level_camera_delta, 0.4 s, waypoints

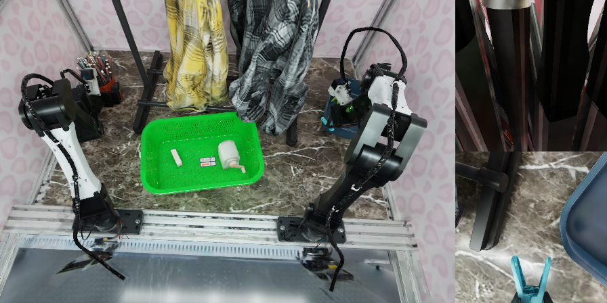R 355 739 496, -24 96 16, 95 20 23, 18. L -443 786 699, 5 16 99, 100 0 -5, 93. Camera 857, 2 88 47, 100 -2 0

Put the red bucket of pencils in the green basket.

R450480450503497498482 L500482502484499499501
